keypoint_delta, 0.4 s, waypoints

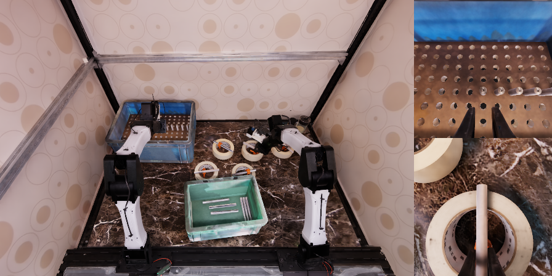R 262 843 628, -36 89 28, 59 -1 81, 11. L -242 729 693, 1 70 71, 100 0 -1, 22. Camera 886, 0 77 64, 100 0 0

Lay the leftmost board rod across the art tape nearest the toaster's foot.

R495468498492500487510500511 L500500500496500500505500500
